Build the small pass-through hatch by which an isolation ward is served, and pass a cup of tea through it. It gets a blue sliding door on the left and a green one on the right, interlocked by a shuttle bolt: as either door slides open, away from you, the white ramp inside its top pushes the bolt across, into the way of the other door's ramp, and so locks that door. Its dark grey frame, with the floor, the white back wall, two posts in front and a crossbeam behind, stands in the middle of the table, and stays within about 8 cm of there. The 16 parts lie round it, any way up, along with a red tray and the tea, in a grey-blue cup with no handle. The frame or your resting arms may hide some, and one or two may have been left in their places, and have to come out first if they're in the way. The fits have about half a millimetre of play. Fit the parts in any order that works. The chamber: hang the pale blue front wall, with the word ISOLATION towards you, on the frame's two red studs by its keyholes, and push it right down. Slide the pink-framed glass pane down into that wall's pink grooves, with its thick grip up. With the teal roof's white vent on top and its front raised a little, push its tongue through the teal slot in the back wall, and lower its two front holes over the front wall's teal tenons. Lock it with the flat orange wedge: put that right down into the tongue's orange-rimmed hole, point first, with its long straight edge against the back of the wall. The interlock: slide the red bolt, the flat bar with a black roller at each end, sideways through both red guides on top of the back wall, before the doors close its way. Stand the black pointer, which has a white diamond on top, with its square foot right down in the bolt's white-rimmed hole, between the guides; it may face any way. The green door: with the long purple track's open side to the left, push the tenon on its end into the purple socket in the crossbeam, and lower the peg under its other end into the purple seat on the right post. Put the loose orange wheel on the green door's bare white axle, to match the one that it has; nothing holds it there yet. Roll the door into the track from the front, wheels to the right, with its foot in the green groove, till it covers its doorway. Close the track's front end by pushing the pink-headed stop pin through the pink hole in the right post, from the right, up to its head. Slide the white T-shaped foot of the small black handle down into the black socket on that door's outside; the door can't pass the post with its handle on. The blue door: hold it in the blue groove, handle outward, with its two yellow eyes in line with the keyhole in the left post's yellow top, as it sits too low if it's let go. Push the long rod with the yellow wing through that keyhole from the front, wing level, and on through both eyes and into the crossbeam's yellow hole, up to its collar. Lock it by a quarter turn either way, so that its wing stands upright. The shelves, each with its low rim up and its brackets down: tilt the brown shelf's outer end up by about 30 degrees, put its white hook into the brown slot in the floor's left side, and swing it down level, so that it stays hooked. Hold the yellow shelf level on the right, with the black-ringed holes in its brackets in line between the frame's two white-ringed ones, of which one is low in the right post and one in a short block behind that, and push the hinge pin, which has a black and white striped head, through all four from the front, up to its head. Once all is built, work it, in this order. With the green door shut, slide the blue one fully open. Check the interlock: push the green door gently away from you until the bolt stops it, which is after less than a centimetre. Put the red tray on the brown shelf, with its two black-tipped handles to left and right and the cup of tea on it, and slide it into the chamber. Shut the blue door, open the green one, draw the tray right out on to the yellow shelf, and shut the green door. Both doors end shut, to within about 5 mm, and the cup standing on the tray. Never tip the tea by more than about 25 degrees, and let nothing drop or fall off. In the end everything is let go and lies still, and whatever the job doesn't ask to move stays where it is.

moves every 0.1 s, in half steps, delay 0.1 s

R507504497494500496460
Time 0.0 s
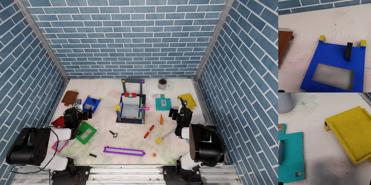C551 R569704377514553584598504481096 L401700377493538592599514502096

R517506494490500493460
R532506488480500485473
R545498484473498479493
R552480479467496475500
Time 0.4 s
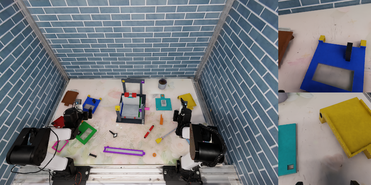C551 R572707374517560578598497480050 L401700377493538592599514502096

R552472470462494475500
R547476453456490476500
R542484437449488479500
R535490423445486481500
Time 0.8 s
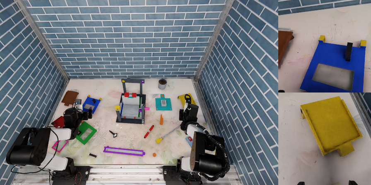C551 R581701370524569568597482483050 L401700377493538592599514502096

R532488415444484484500
R523486404443480486500
R519486397443480491500
R507490422458482495500
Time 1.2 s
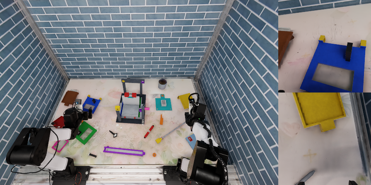C551 R588698359527582550596472494050 L401700377493538592599514502096

R499492419458482499500
R496490414456480500500
R499484430467484500500
R497478425466482502500
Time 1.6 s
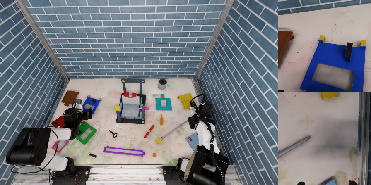C551 R589697348526590535595470506050 L401700377493538592599514502096

R490482415463480506500
R491482427469484505500
R483484420467480509500
R479484411464478512500
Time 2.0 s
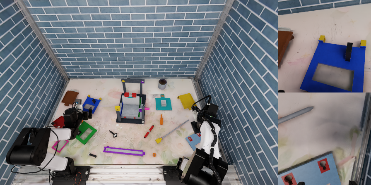C551 R589696338522595522595474517050 L401700377493538592599514502096

R482484427472482511500
R475488421469478514500
R471494421468476517500
R476492432473480514500
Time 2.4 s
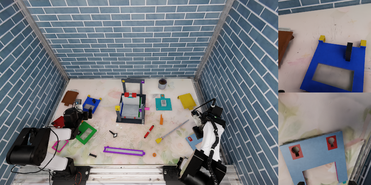C551 R588696328517598510594481528050 L401700377493538592599514502096

R473500440476482515500
R472508447481482515500
R476510452481486517500
R475514454483488516500
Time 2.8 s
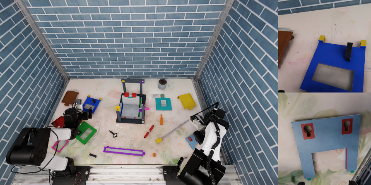C551 R587697321512599501593488536050 L401700377493538592599514502096

R473516460483490516500
R473520464485490516500
R475520470489492514500
R477522473491496513500
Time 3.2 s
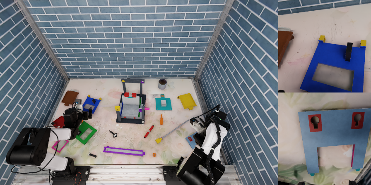C551 R586700318509600497591493540050 L401700377493538592599514502096

R479520477491496513500
R480520480492496510500
R484516483493498510500
R484510485495498509500
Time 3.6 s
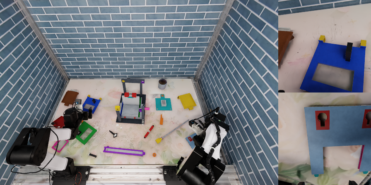C551 R585702317507600496591495541050 L401700377493538592599514502096

R485504487495498509500
R485504487495500509500
R483504488495500509500
R483504488495500509500
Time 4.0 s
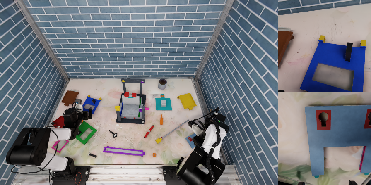C551 R585702317507600496591495541050 L401700377493538592599514502096

R485502487494500507500
R488502488494500507500
R491502491
R493502494
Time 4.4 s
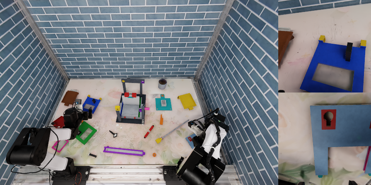C551 R584703316504600494591499541050 L401700377493538592599514502096

R497500497
hold
hold
hold
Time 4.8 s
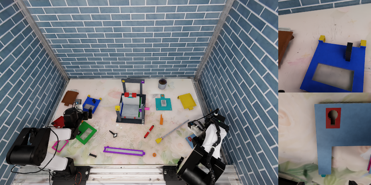C551 R583703315503600493591500541050 L401700377493538592599514502096

hold
R499514503
R497528503
R499546507
R503552512
R507550516
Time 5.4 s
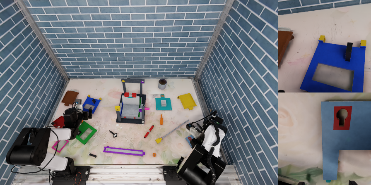C551 R581709313501600490591503542050 L401700377493538592599514502096

R513532518505502496500
R514524520506502495500
R514522520506502495500
R508524514505502496500
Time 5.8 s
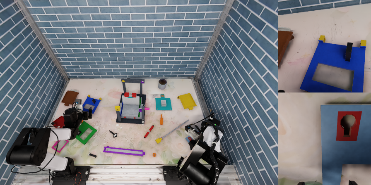C551 R582714314502600491591502542050 L401700377493538592599514502096

R508522512505502496500
R508518514505502496500
R508516514505502496500
R508518512505502496500
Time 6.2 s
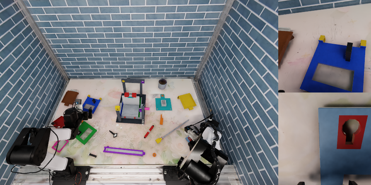C551 R582717314502600491591502542050 L401700377493538592599514502096

R507520510505502496500
R507514510
R508506512
R508502512
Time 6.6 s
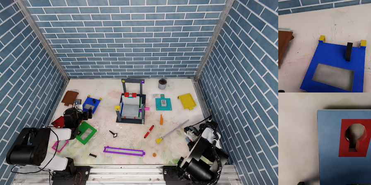C551 R582719314502600491591502542050 L401700377493538592599514502096

R508502512
R508502512
R508502512
R508502512
R508502512
R508502512
R508502512
R508502512
R508502512
R508502512
R508502512503502497460
R508502512503502497460
R507502510504504498469
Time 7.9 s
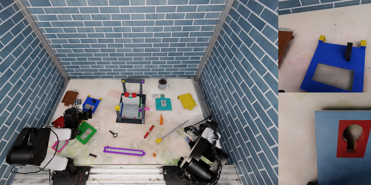C551 R582719315503600492591501542023 L401700377493538592599514502096

R506502508502502499477
R506502508502502499477
R505502506502502499477
R505502506
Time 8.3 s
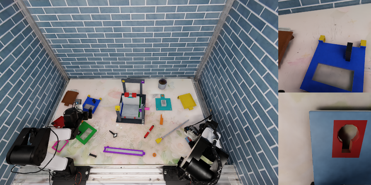C551 R582719315503600492591501542023 L401700377493538592599514502096

R505502506
R505502506
R505502506
R505502506
R505502506
R505502506
R505502506
R505502506
R505502506
R505502506
R505502506
R505502506
R505502506 L517502503495504502460
R505502506 L534504507492506506460
R505502506 L557490509487510515460
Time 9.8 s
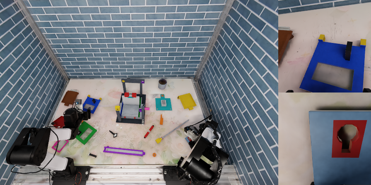C551 R582719315502600492591501542023 L403701377494540591599514500057

R505502506 L571472512484512523479
R505502506 L556470508487508524488
R505502506 L546460495488504527500
R505502506 L539460480486502533500
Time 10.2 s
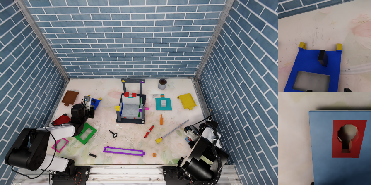C551 R582719315502600492591501541023 L415695380498544590597523491036

R505502506 L539456476484502533500
R505502506 L541446470485504535500
R505502506 L535448462486504537500
R505502506 L530458456484506538500
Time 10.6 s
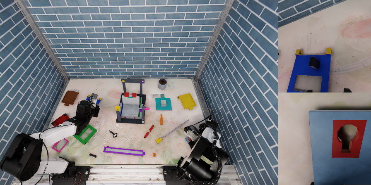C551 R582719315502600492591501541023 L425687377497548588592536484036

R504486505 L528460446484506538500
R504470505 L528458441484508538500
R501440508 L527460439486510537500
R500414511 L520462443488510536500
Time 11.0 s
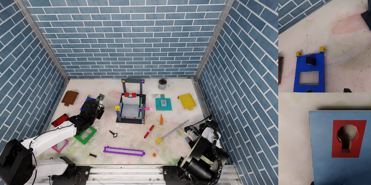C551 R582718315502600491591502541023 L434680369496552585584548474036

R500414509 L506474455490504531500
R476424515506502508490 L503480459491504528500
R452434520506504519490 L504478461492504526500
R438432532509506525490 L508474459494508525500
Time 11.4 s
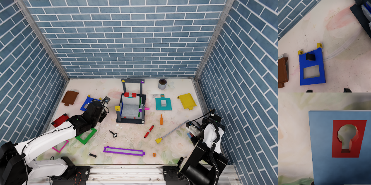C551 R581707319501600494591502542023 L438677362494556582575557466036

R452444526508508518490 L502474471497504519500
R451444527509508520490 L500474471499504518500
R443444530510508522490 L504474470497506519500
R435434540513508523490 L510470465498508521500
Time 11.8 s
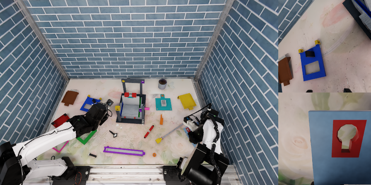C551 R574700324491600498591509541023 L441676358494558581568562461036

R450446531510508517490 L506470473500506515500
R449444528509508520490 L501474473498506516500
R444440527507508521490 L502476471499506518500
R435430536508506523490 L510472465498510521500
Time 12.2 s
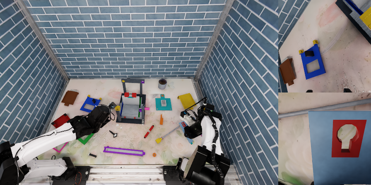C551 R566693329482598502591515540023 L444673353494560580561565455036

R450444529508506518490 L506474473501506517500
R447446524505508520490 L503478472500508520500
R444444521503506521490 L505480467499510522500
R433430531505504522490 L514478458496514526500
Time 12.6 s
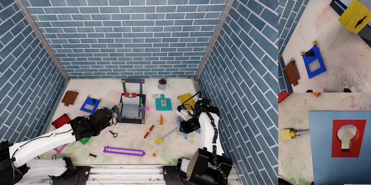C551 R558686334474597505589522539023 L448671348496560580553569450036

R449442523506504517490 L508480470499510522500
R447442519504506518490 L505486472500508524500
R443440515502504519490 L505490467499510527500
R433430522505502520490 L514486458500514529500
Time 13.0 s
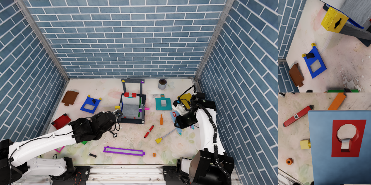C551 R550679337467594506587528540023 L452669343497562579541572445036

R448442517506502517490 L507484471501510522500
R447442513504504518490 L503486472502510523500
R441440509502502519490 L504486470503510525500
R429428512505500520490 L516484462502514528500
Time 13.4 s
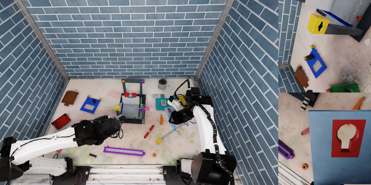C551 R539671340459591507584534541023 L457668336499562578527575440036

R446440511505500515490 L509488472504510523500
R446442507503502516490 L504488474504510523500
R441440505501502517490 L505488472504512524500
R427430504502500519490 L516486462505516526500
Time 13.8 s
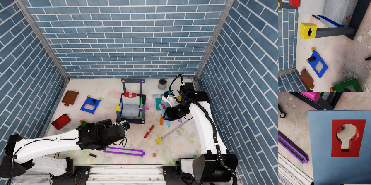C551 R530664341454588506581540543023 L461667330501563578514577438036

R445440505503500516490 L510488474505512522500
R446442502500500515490 L506490473506510524500
R440444499498500516490 L507488473507512525500
R426436496501498517490 L518488463508516527500
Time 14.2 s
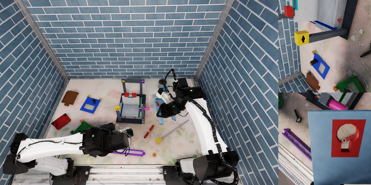C551 R523658341449586503579545543023 L465667326501563578503578437036

R442444498503498516490 L510488474507512521500
R442446498500500515490 L506490475508512523500
R435448497498500516490 L509490472511514524500
R421444494498498516490 L518490461512518526500
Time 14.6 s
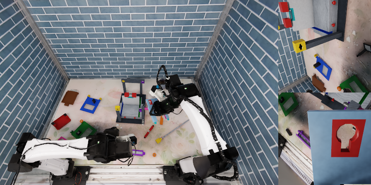C551 R513652340445584500575550543023 L469667320503563578490578438036

R439450497500500515490 L512492473510512522500
R438456499500502515490 L508492474510512522500
R430460496496502515490 L511492471511514524500
R413460493494498516490 L518494461512518527500
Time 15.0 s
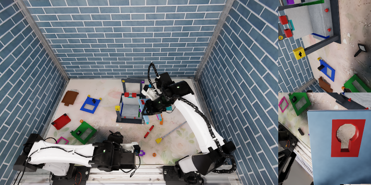C551 R502649337442581494573555542023 L474668314505562578478577440036

R432462500498500514490 L511494471512514521500
R435476501495502513490 L510498474513514523500
R430486496492504512490 L511496471514516522500
R415494492488502512490 L519500460516520526500
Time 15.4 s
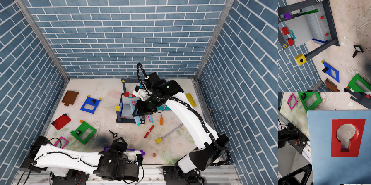C551 R492649335441579487571559538023 L478670307507561579466576444036

R433488497492502512490 L513498470514516522500
R440500499489504509490 L510498478514514522500
R438508495485504507490 L510498478516514521500
R431522487482504504490 L515500471517518523500
